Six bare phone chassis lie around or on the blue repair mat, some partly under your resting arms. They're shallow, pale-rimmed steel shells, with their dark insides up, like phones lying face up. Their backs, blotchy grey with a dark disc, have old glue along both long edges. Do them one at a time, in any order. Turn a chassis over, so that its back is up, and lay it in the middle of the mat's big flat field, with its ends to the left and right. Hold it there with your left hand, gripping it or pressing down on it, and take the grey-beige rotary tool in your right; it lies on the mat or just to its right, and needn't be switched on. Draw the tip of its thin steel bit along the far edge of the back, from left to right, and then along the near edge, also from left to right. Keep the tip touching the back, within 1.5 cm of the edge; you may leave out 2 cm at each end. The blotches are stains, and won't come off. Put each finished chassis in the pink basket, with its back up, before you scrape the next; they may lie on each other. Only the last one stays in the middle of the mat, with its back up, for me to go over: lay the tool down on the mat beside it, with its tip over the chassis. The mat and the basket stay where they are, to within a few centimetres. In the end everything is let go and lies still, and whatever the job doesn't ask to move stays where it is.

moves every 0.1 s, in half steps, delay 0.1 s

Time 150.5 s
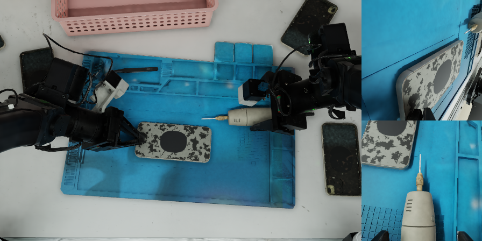C571 R537704327433575502497495600059 L484708313579562495561421495000

R502522501493504495500 L501504516503502500500
R503524500492502497500 L501506516502502501500
R503524500493502495500 L501508516
R502522501493502495500 L498512513502502504500
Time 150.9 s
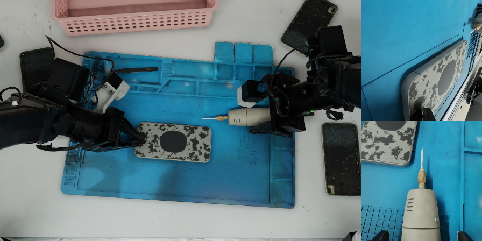C571 R537707326434575499497499600059 L485709313579561493560420496000

R500518503493502495500 L496516512501500506500
R501512506 L495516511501500506500
R501506508 L493516510501500508500
R500500510 L493516510503498510500
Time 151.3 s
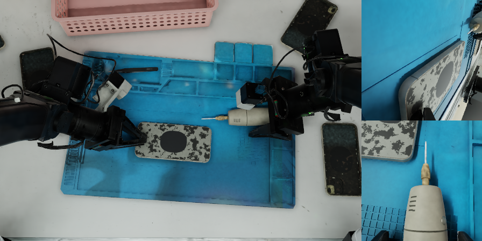C571 R537710325434575497497502600059 L486709314581559492559419497000

R500498510 L491516509505498511500
R501500508 L490516510505498511500
R501500508 L490516510505498511500
R501500506 L491514509503498510500
L491514509503498510500
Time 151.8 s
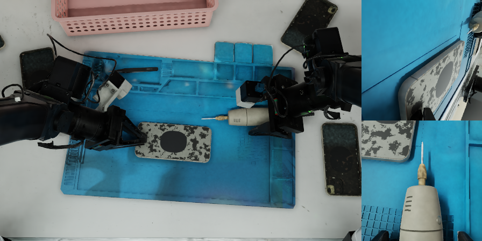C571 R537709326434575498498502600059 L486709314581559492558419496000

L493514507503498510500
L493514507503498510500
L493514507503498510500
L493514507503498510500
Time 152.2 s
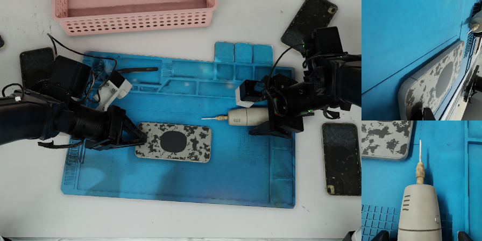C571 R537710326435576497498502600059 L486709314581559491558419496000

L493514507503498510500
L493514507503498510500
R500500500502500501460 L491514509503498510500
R500500500502500501460 L493514507503498510500
R500500500502500501460 L493514507501496508500
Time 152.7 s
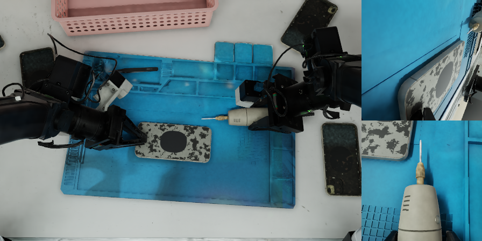C571 R537710326435576497498502600035 L486709314581559491558419496000

R500500500502500501465 L493514507501496508500
R500500500502500501465 L493514507501496508500
R500500500500500500465 L493514507501496508500
R498470499 L493514507501496508500
R498438499 L493514507501496508500
